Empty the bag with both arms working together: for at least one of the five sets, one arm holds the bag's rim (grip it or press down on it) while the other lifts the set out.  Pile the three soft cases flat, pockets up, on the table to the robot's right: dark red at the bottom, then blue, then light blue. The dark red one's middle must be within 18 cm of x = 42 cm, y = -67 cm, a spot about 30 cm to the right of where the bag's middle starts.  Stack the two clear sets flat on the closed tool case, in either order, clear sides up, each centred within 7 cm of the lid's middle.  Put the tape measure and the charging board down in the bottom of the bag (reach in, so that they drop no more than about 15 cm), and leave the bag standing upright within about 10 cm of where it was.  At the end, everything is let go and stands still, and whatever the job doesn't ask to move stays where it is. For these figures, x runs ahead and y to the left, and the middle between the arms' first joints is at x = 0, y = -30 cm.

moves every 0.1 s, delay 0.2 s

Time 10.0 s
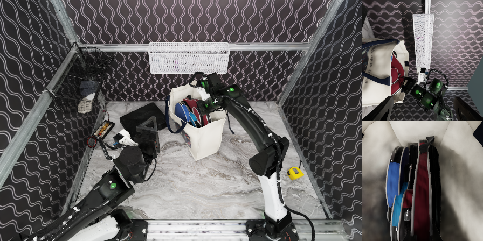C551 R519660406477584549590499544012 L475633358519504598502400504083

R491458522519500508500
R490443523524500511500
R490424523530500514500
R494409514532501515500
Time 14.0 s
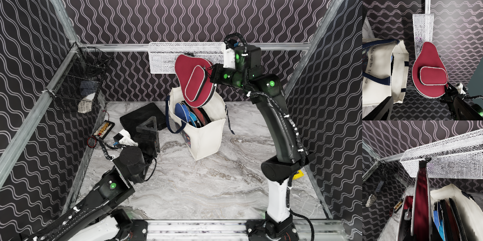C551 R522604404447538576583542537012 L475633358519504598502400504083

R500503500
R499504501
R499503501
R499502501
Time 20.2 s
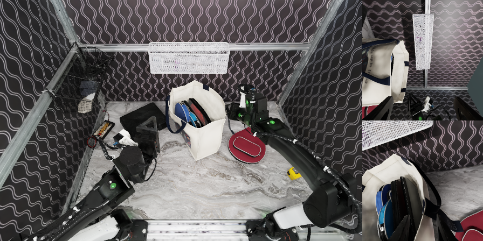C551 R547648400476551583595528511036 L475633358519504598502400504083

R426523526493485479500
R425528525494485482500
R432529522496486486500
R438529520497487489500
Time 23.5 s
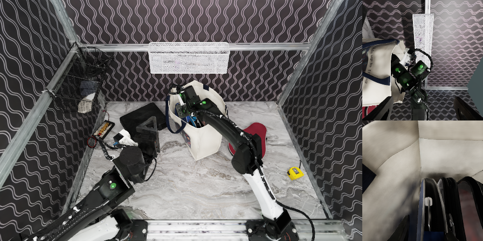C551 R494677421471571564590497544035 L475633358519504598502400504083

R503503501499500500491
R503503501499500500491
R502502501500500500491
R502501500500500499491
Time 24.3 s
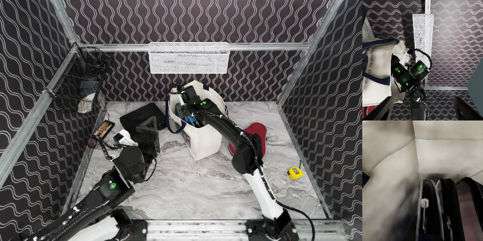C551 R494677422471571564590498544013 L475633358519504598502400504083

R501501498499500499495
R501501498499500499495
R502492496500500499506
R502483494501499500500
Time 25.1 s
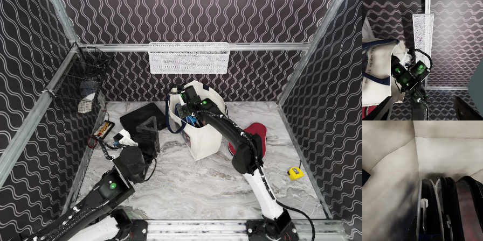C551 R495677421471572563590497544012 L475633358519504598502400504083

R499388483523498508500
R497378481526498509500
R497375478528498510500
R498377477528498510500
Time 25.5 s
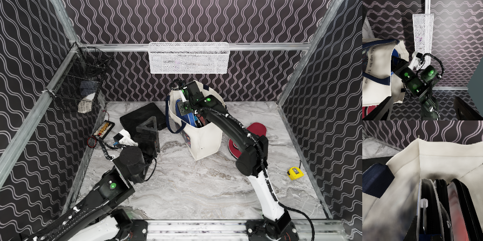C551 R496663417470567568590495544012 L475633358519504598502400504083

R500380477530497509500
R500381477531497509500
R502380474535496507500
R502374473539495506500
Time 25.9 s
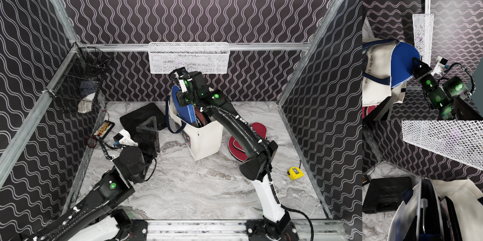C551 R494637410464552578588491546012 L475633358519504598502400504083

R506375472542495503500
R509375473543495501500
R511391476539497502500
R512405478533499503500
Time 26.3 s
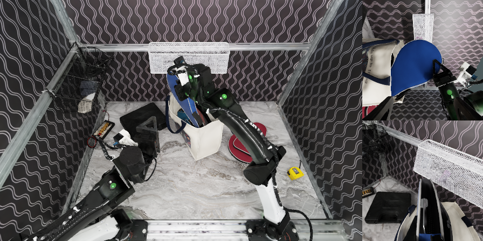C551 R492615403458532585584477550012 L475633358519504598502400504083

R511428482525500504500
R510442486519501506500
R510450488515501507500
R511452488513501508500
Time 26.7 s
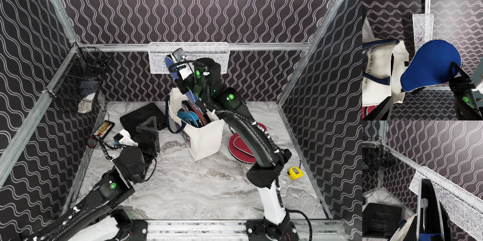C551 R492601399455516588580463547012 L475633358519504598502400504083

R511451487512501509500
R511451487512501509500
R510455488511501509500
R507468492508500507500
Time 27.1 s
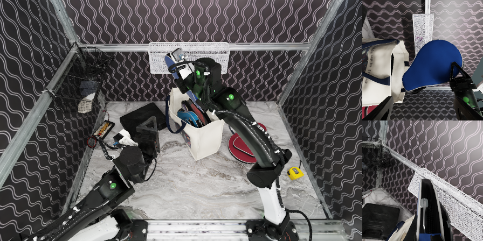C551 R492599399456513589580461546012 L475633358519504598502400504083

R504480496505500505500
R501491500503500503500
R499499501
R498504502
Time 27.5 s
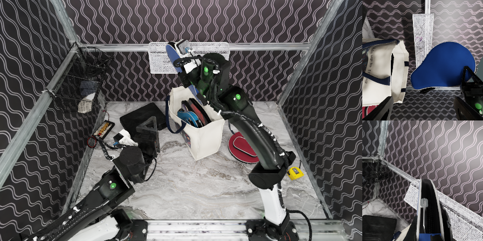C551 R495589396455502590583463542012 L475633358519504598502400504083

R498505502
R499503501
R499503501
R499503501
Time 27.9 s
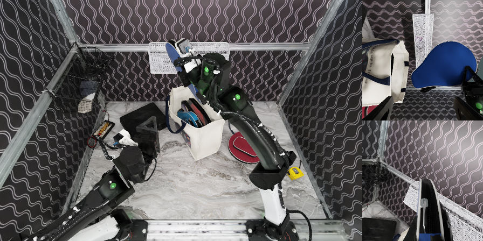C551 R495588396456501590583463542012 L475633358519504598502400504083

R499503501
R499503501
R499503501
R499503501
R499503501
R499503501
R499503501
R499503501
R499502501
R512504500503504490490
R524505498507507480490
R543512495510511472490
R560505489514513470490
R574503487517515473490
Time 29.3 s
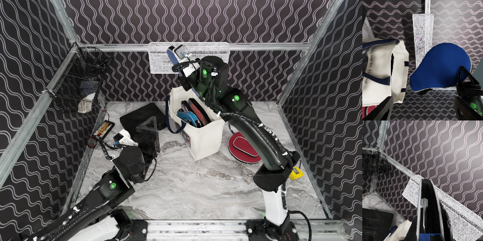C551 R496595396457508590578452541011 L475633358519504598502400504083

R578502487519516476490
R575513487518516479490
R572524489516516480490
R568534491515515483490
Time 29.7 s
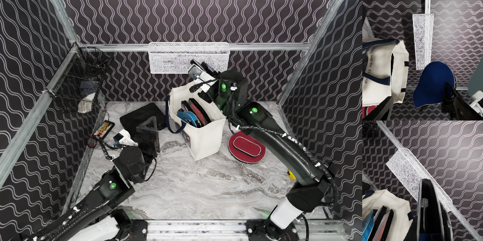C551 R517606391471511595562427527011 L475633358519504598502400504083

R566537492515515485490
R563538491515514488490
R559537490515513490490
R554539491515511491490
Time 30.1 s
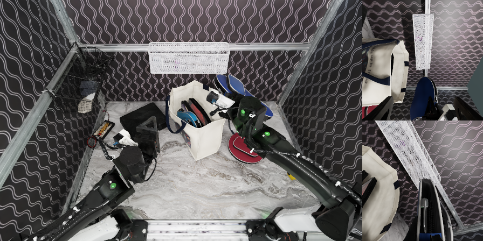C551 R539626388487508599547413514011 L475633358519504598502400504083

R550542491514510492490
R542547493512506492490
R535550494511503492490
R523553497509499492490
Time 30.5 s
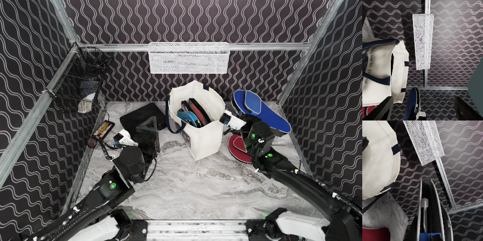C551 R557648385501504600537407503011 L475633358519504598502400504083

R513556500507495492490
R502563505502492491490
R496565506499490491490
R490556507499490492490
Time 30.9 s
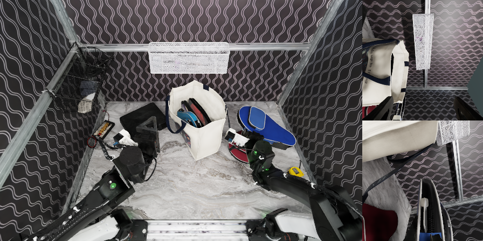C551 R567674383503506600527404505011 L475633358519504598502400504083

R488549508499490493490
R488532507502492495490
R490522507503494497490
R491514506503495498490
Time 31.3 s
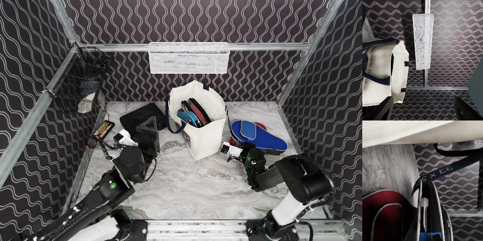C551 R566700385496519598516403519011 L475633358519504598502400504083

R492512507503496498490
R494506506503497499490
R496504503502498499490
R497502501501498500539
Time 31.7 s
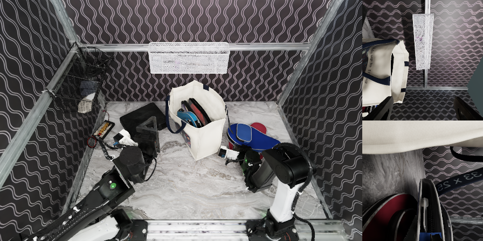C551 R564707386493519598512403520011 L475633358519504598502400504083

R498502500500498500539
R499502500500499500528
R499503500
R499504500
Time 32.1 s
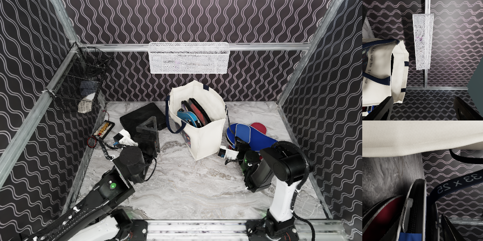C551 R564707387492518598512402519049 L475633358519504598502400504083

R499504500
R499503500
R503505484494500499500
R506510468488501498500
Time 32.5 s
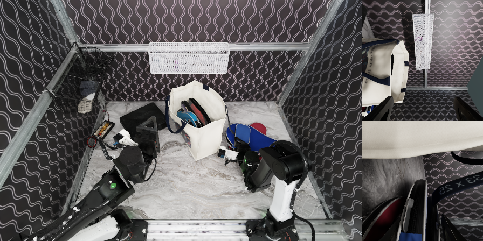C551 R563708386491518598512403519050 L475633358519504598502400504083

R507510455482502499500
R506507453480502501500
R498494468482504507500
R494489479482505511500
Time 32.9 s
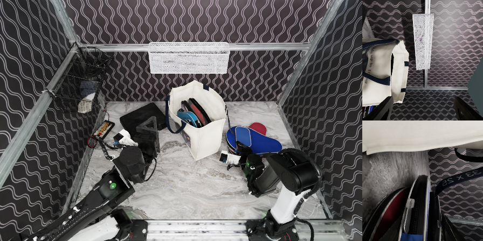C551 R564707378490525596511404526050 L475633358519504598502400504083

R489484487480506514500
R487479490478506516500
R486474489475507517486
R486473486472507518486
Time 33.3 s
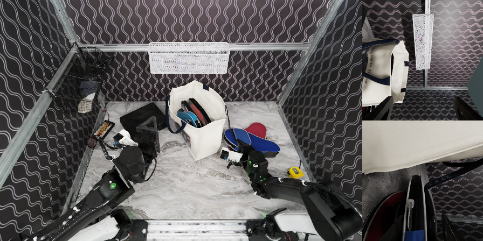C551 R559693374487530595523408532050 L475633358519504598502400504083

R484470484468508518492
R483469482465508519500
R480468483463509520500
R477470485461509520500
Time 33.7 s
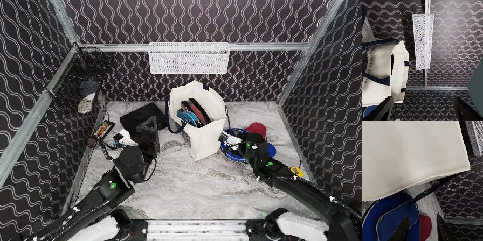C551 R551672376482540590542421544036 L475633358519504598502400504083

R473481490459511519500
R470486493459512519500
R465499501460516517500
R462509507461518516500
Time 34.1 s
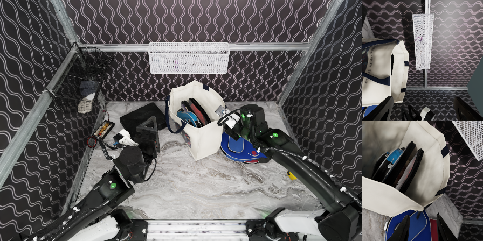C551 R540650380475557578562447558036 L475633358519504598502400504083

R456527517464521514500
R454539523466523511500
R457547524472522508500
R462547522477520507500
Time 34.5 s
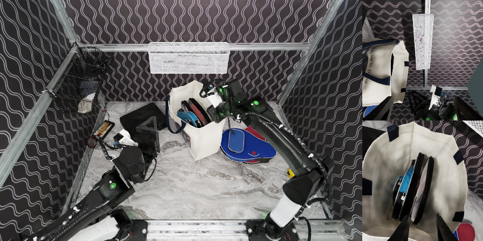C551 R524646392473573563578478559036 L475633358519504598502400504083

R475539512483515504500
R483526508489512503500
R495515498492508501500
R501508492494505500500
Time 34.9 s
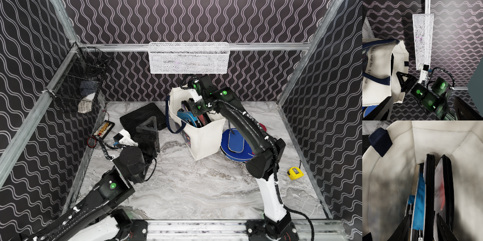C551 R509659404475581554587495548036 L475633358519504598502400504083

R505507488494503498500
R504506489495502498500
R505505490495502497500
R504505490496502497500
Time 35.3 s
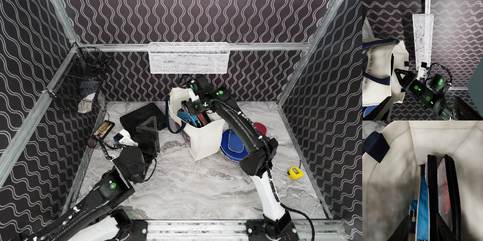C551 R507660406475581553589498545036 L475633358519504598502400504083

R503504492497501498500
R502506494497500498500
R503503496
R502498499
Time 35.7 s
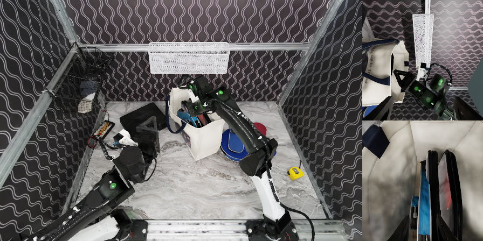C551 R507661404477583550590498544036 L475633358519504598502400504083

R501496501
R501496501
R500495501
R500496501
